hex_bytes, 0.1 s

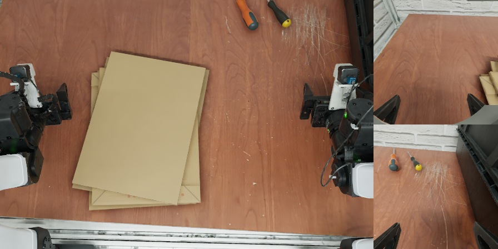R 302 796 368, 2 41 91, 100 -6 1, 94. L -346 812 376, -7 47 88, 100 2 7, 94. Camera 878, -2 94 34, 100 2 0

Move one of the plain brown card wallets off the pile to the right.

80B7C17E87FB7D580D6B98118187EF7FC7E78076CE
